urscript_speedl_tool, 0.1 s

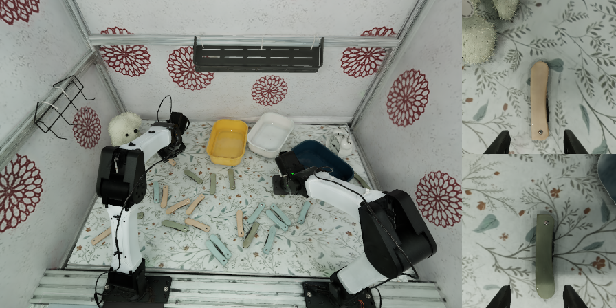R 188 731 443, -2 88 48, 100 -1 6, 47. L -271 727 597, -35 87 35, 73 2 68, 46. Camera 792, -1 77 63, 100 1 0

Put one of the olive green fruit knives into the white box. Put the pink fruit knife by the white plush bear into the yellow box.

speedl(in_tool([-0.001, 0.013, 0.040, 0.00, 0.00, 0.00]), a=5) # right
rq_move(132) # right
speedl(in_tool([0.004, 0.001, 0.041, 0.00, 0.00, 0.00]), a=5) # left
rq_move(133) # left
